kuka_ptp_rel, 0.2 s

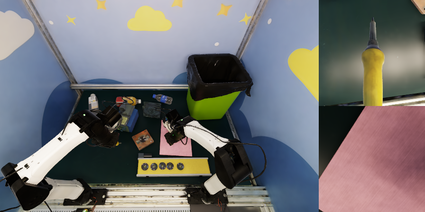R joints 30 89 62 -48 -2 -2, 276 -140 92, 19 16 -97, 52 -85 -3, 53. L joints -38 77 81 -86 -3 -27, 192 168 213, 14 -2 -99, -18 -98 0, 14. Camera -121 -53 879, 64 -2 -77, -1 -100 1

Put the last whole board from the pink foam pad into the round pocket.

R: PTP_REL {A1 -0.47, A2 5.27, A3 5.75, A4 -0.43, A5 1.26, A6 4.89}
R: GRIP(54.2)
L: GRIP(0.3)
